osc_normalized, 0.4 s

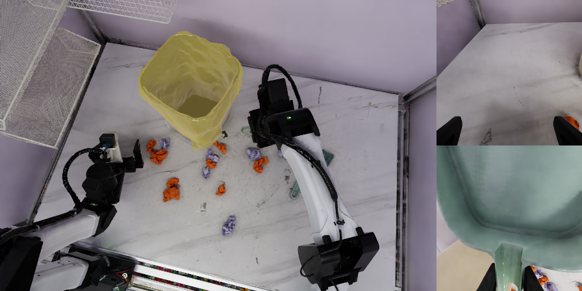R 487 -54 102, 26 22 -94, -83 -44 -33, 26. L 361 341 62, 87 27 -42, 24 -96 -12, 93. Camera 234 1 770, 25 6 -97, 22 -98 0

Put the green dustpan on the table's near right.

[-0.044, -0.052, 0.012, 0.005, -0.018, 0.028, 0.57, 0.000, 0.000, 0.000, 0.000, 0.000, 0.000, -1.00]
